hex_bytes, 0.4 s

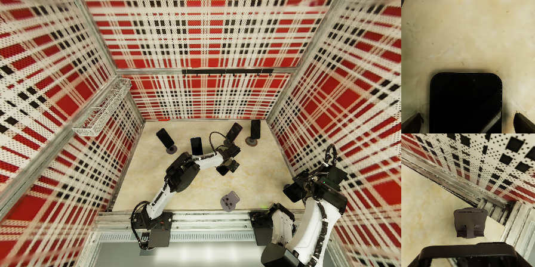R 517 611 181, 53 78 34, 52 2 -86, 71. L 194 776 376, 35 88 30, 68 -2 -73, 93. Camera 799, 0 77 63, 100 0 0

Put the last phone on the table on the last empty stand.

8047FF804800800800AC38117FF7FA802803803000
